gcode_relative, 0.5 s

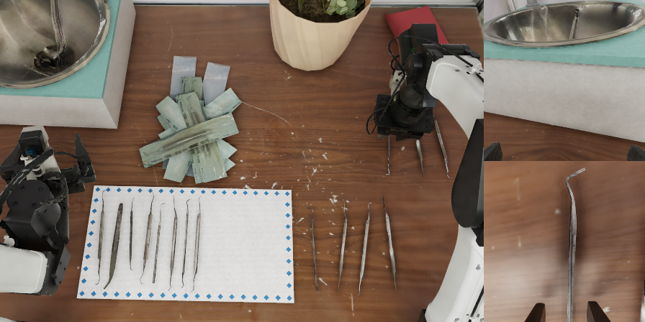R 414 -311 20, 1 0 -100, -16 -99 0, 33. L 354 327 96, 95 22 -21, 20 -97 -10, 92. Camera -2 -1 850, 40 -1 -92, -1 -100 1

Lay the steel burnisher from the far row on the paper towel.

T1 G91 G1 X-0.9 Y-0.9 Z0.7 A-0.4 B0.1 C-0.1 S29.2
